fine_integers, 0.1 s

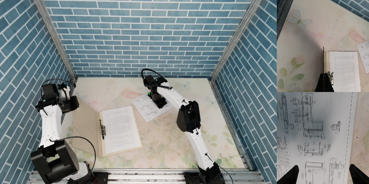R 455 -89 67, 21 -20 -96, -82 -56 -6, 84. L 343 391 204, 61 -15 -78, 21 -91 35, 3. Camera -130 55 896, 63 -1 -78, 0 -100 1
45466,-8936,6741,26784,-14288,4248,8375,34255,39115,20392,26958,4549,8812,251

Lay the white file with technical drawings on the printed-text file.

45218,-10656,6032,25926,-14299,4076,8365,34354,39399,20433,26972,4772,8891,0
